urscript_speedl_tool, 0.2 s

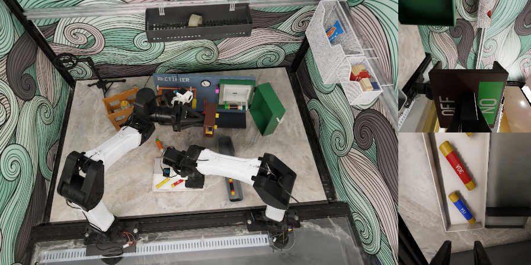R -21 914 270, 3 100 8, 6 -8 99, 24. L -5 698 406, 99 2 -14, 2 -100 4, 13. Camera 992, -1 89 46, 100 1 0

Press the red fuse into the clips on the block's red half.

speedl(in_tool([0.086, 0.018, 0.016, 0.02, -0.04, -0.70]), a=5) # right
rq_move(188) # right
speedl(in_tool([0.000, 0.000, 0.000, 0.00, 0.00, 0.00]), a=5) # left
rq_move(255) # left
